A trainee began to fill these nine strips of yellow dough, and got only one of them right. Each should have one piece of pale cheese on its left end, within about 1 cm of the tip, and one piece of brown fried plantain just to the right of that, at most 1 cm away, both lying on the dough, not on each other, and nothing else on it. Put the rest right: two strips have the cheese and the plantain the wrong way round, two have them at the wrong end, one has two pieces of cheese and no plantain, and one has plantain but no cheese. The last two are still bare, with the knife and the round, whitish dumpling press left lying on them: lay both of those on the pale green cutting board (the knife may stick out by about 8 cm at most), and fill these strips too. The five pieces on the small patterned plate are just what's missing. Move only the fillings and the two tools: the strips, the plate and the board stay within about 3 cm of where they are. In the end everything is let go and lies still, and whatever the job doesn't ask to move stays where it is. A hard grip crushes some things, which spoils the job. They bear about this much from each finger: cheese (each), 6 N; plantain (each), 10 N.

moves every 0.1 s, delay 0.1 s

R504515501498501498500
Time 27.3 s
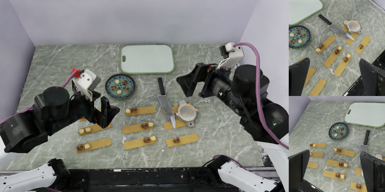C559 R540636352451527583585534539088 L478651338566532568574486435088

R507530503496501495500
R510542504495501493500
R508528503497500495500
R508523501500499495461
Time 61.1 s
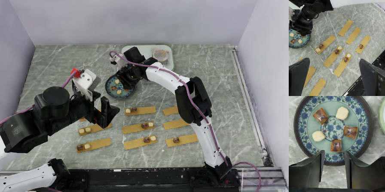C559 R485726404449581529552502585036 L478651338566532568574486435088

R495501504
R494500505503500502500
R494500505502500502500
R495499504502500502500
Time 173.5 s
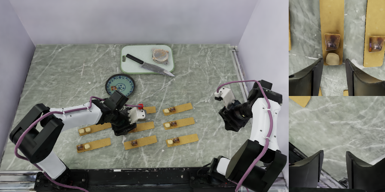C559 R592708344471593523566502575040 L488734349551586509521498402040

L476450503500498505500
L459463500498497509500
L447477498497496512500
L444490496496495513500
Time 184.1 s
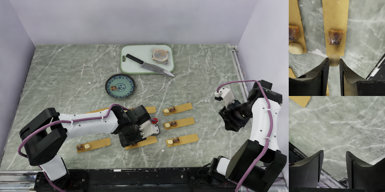C559 R592708344471593523566502575040 L491731332522597507527501404019

hold
L500503499
L501506499499501501500
L501509499
L501511499
L502510499500502500500
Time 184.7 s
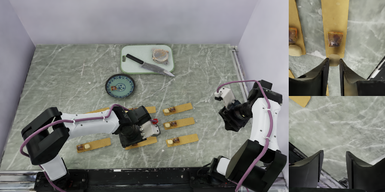C559 R592708344471593523566502575040 L491733332521597506527500404019

L503509499
L503507500
L502504500
L501502501
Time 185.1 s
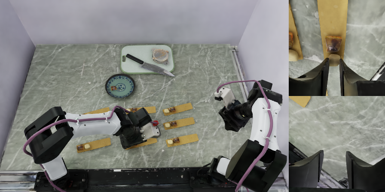C559 R592708344471593523566502575040 L492735331521598506526500403019

hold
hold
hold
hold
L499501500500501500522
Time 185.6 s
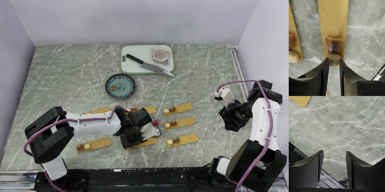C559 R592708344471593523566502575040 L492735331522597506526500403019

L499500500500501500522
L500500500500501500516
hold
hold
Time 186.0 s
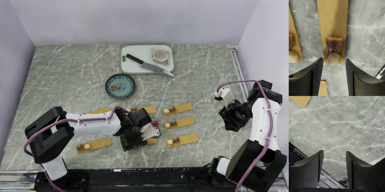C559 R592708344471593523566502575040 L492736331522597506525501403041

hold
L500493500
L500486500
L499472500
L499459500
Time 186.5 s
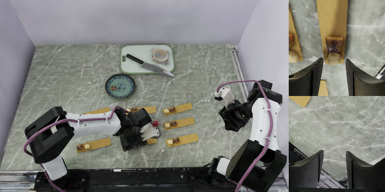C559 R592708344471593523566502575040 L491735331520598505525500403041

L488454501501501498500
L474457500501503497500
L459465497500504499500
L450479496498504500500
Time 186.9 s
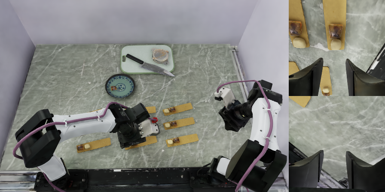C559 R592708344471593523566502575040 L489725332523597507523502403041

L446491492497504502500
L445497490496505502500
L460497490497505502500
L463496491498505500500
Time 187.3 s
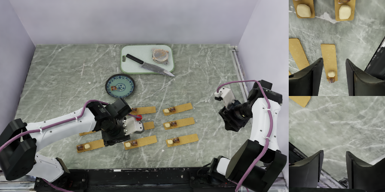C559 R592708344471593523566502575040 L473722332522597507522502402041

L462497491498506500500
L453499491497506500500
L462497492497505500500
L464499491497506500500
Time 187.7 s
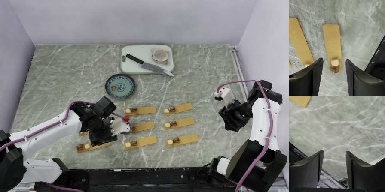C559 R592708344471593523566502575040 L461721332522597507520503402041

L463503489496507500500
L457505488496506500500
L465503489497506500500
L473506488497507499500
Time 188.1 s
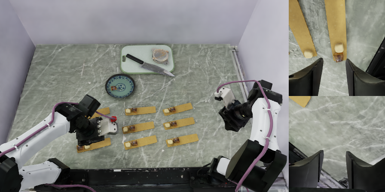C559 R592708344471593523566502575040 L449722332522597506518502402041

L480510489496508499500
L481513489496506499500
L485511491497505498500
L490507492498504498500
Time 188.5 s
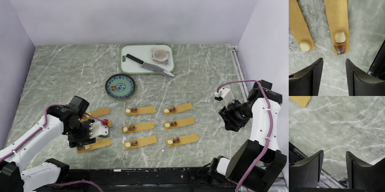C559 R592708344471593523566502575040 L442726331521598504514501401041

L496506493498503497500
L500507495498502497500
L502509495498502497500
L503509496499501497500
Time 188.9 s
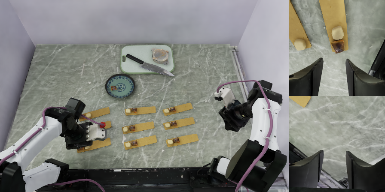C559 R592708344471593523566502575040 L439728329521598503511500401041

L503509497
L503508498499499497500
L503505498499499497500
L503503498499499497500
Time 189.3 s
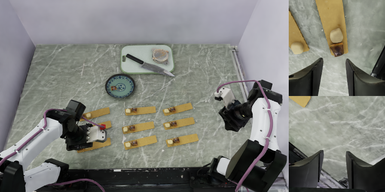C559 R592708344471593523566502575040 L439731329521598503510501400041

L503501497498499497500
L503501497498499498500
L502501496498499498500
L502500496498499498500
